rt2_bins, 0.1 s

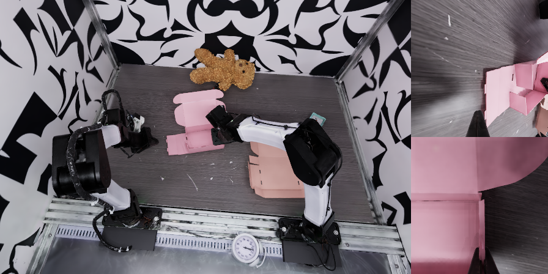R 342 7 30, 42 10 -90, 25 -97 0, 5. L 292 274 39, 38 -54 -75, 21 -74 64, 0. Camera -120 46 840, 49 3 -87, 8 -100 1

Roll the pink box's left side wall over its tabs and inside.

0 128 128 129 135 130 129 255 129 125 125 127 129 128 255
